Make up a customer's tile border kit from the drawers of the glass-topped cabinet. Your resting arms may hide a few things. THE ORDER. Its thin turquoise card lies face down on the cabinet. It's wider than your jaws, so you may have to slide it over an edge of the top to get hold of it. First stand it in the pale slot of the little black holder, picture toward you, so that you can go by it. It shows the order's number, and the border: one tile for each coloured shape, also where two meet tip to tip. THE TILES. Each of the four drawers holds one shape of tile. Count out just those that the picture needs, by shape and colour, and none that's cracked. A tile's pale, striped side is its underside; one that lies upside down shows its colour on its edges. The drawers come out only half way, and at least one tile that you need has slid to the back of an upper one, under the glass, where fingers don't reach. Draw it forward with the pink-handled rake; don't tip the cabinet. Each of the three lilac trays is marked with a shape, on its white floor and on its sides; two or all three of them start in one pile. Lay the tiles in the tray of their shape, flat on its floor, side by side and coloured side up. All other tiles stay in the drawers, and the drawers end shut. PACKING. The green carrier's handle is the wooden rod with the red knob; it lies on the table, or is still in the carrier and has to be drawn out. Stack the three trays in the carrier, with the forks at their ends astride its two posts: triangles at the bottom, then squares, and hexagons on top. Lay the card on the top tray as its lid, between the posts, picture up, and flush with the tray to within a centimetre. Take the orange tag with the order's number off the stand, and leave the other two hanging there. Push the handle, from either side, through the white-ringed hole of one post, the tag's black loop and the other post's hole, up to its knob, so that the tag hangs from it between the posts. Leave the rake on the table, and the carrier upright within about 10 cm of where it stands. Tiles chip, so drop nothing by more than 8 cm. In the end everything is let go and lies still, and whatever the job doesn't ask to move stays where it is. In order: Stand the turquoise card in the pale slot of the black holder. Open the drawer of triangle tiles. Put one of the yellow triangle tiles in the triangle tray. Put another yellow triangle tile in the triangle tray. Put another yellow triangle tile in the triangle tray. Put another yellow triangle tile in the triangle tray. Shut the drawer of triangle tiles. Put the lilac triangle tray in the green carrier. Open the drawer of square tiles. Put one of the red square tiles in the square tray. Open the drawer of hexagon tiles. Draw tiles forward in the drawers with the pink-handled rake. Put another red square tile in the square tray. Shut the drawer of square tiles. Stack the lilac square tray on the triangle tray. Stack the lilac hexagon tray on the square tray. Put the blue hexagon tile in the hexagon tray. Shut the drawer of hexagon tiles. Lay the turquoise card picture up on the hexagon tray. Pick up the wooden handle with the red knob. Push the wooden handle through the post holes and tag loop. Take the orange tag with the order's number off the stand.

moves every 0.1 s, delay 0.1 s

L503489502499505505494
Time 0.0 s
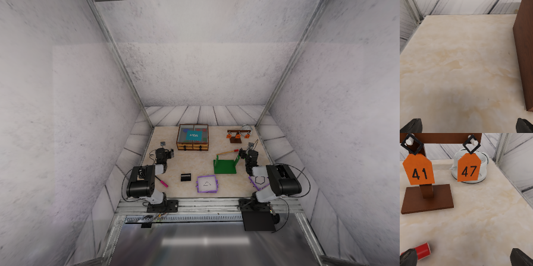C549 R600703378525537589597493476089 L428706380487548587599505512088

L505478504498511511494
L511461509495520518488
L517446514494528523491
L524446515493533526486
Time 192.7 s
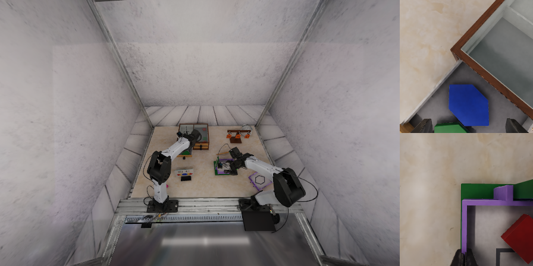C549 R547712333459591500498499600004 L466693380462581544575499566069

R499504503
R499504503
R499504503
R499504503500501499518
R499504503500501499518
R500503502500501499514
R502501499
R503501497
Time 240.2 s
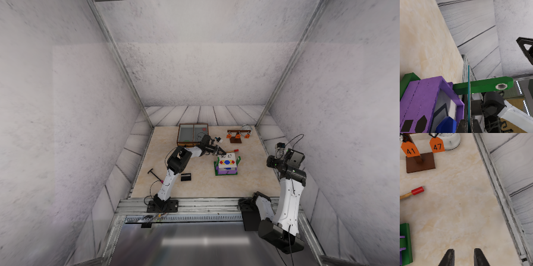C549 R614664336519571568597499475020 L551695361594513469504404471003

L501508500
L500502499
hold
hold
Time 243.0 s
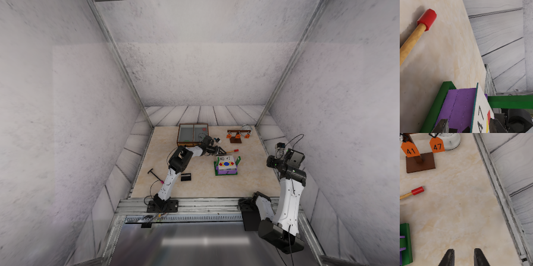C549 R614664336519571568597499475020 L553704368595527483520407468038

L500476507500495501500
L494462505501494502500
L490446504504493502500
R493505511494498503500 L471432498511490505500
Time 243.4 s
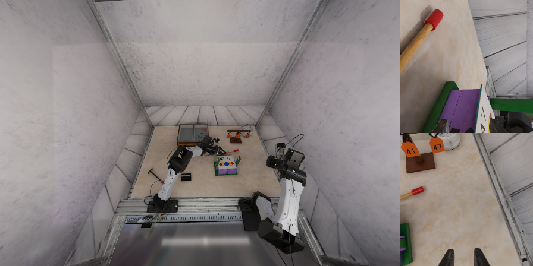C549 R614664336518571568597499476020 L551700368594530485525408471038

R485510521488495505500 L454430492517486509500
R474518535477493507510 L440442485521485514500
R469524540469494508510 L433454486523485517500
R462527539467496506512 L428469487525488522506
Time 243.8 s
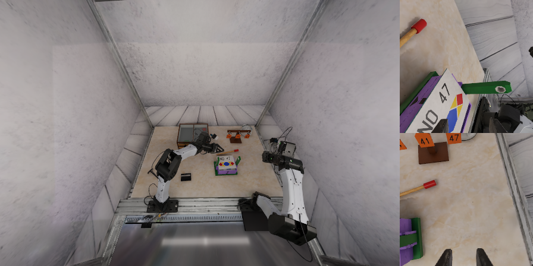C549 R605668348504583555599502489030 L539680362593538499534416459038

R460529533469498504508 L425479485525492526506
R454529521475499502511 L423489483525498531507
R451526515480499501508 L420496480524503535500
R448529510483499500510 L419502475523507538505
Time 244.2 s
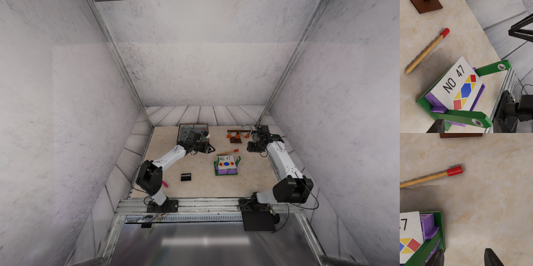C549 R587678362496595530600505498043 L518672357581556514553438442047

R446531509484499499506 L419501473524510539500
R447534508482499498500 L419496466527509536500
R447535509480499497500 L419493462530508533500
R452536509478500495500 L422493458532504527500
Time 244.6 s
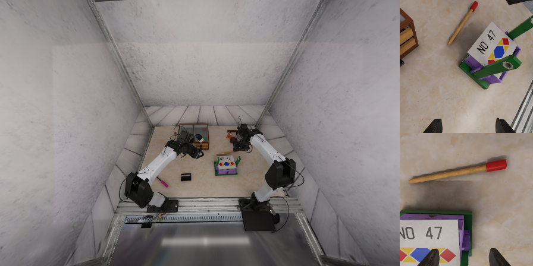C549 R567688367494599514600505504049 L497670347562574524561473425050

R455536507475501494500 L425497459532502524500
R469529501478502494500 L441500471526500519500
R481521493480502494500 L455500483520498515500
R497510484485502495500 L473502495512498511500
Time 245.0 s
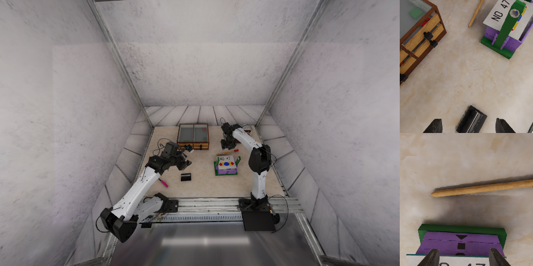C549 R551699374497600497600503506049 L480667334552574544559506420050

R503503484489502496500 L482506500506497508500
R506502484491502496500 L487505502503497505500
R506502487493501497500 L489503502502497504500
R505502489494501497500 L490502502502497503500
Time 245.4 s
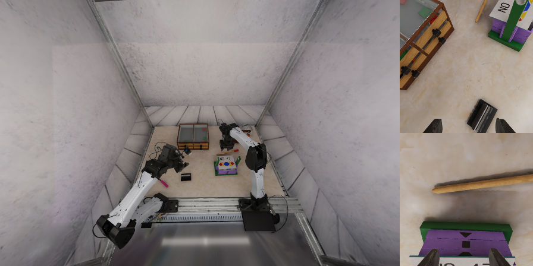C549 R551699373498600493600502504049 L478669334549574546558512420050

R505503489494501497500 L491501501502497503500
R504503491495501497500 L493501500501497502500
R503503494496500498500 L495500499
R502502497 L497500500
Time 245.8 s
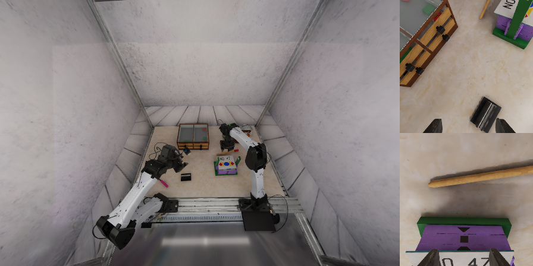C549 R552699371500599489600500504049 L476669335546575548560514421050

hold
hold
hold
hold
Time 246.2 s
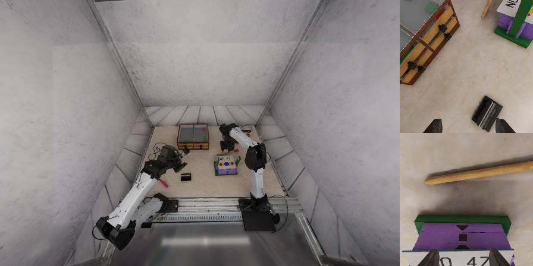C549 R552700370501599488600500504049 L475669335545575549560515422050

R499506500
R498512498500501500500
R498519497
R497524495
R497517496
R497508497503502501500
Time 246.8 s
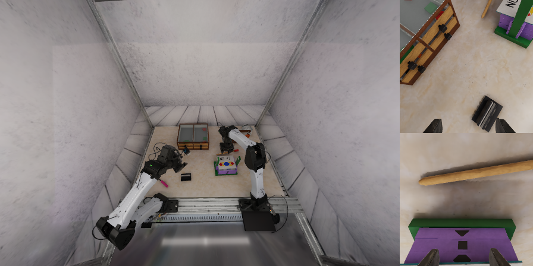C549 R552706368502599485600499504049 L475669335545575549560515422050

R498502494503502501500
R499498488503501501500
R499493484504501501500
R499489483505501502500
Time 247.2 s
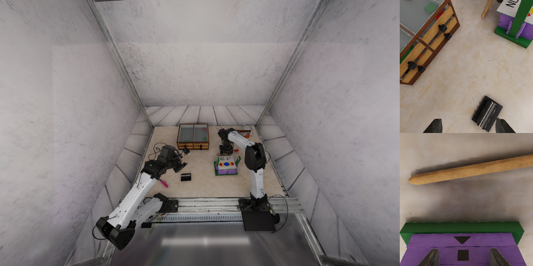C549 R552709365503599484600498503049 L475669335545575549560515422050

R499489486505501502500
R499492489504501502500
R499494494503501502500
R499495495
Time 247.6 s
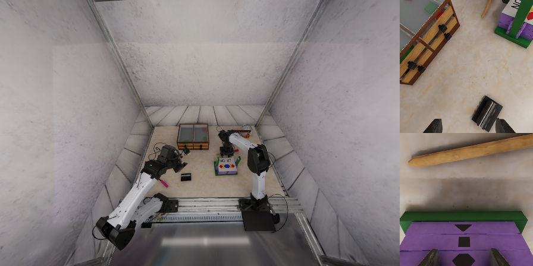C549 R552708362502599486600498503049 L475669335545575549560514422050

R500495495
R500494495
R500494495
R500494495
R500493503
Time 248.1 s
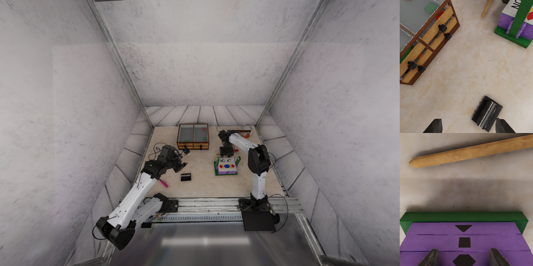C549 R552707362501599488600499502049 L475669335545575549560514422050

R500493512
R502489520502496500500
R504487527504492500500
R510489522507482499500
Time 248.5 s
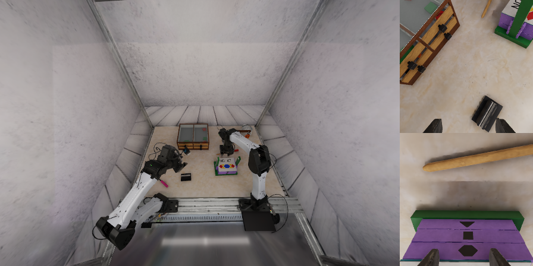C549 R550702365499600492600501505049 L475669335545575549560514422050

R517490517509475498500
R521490514511467497495
R521486514515462497495
R519484516517459497493
